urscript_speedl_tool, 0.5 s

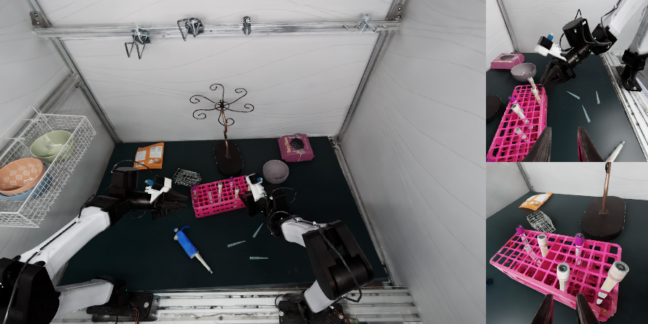R -4 765 475, -64 40 66, 76 23 60, 25. L -203 656 383, 96 26 10, 11 0 -99, 29. Camera 876, -1 77 64, 100 1 0

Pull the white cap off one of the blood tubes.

speedl(in_tool([-0.003, 0.001, 0.044, 0.00, -0.01, 0.00]), a=5) # right
rq_move(183) # right
speedl(in_tool([0.000, 0.000, 0.000, 0.00, 0.00, 0.00]), a=5) # left
rq_move(177) # left
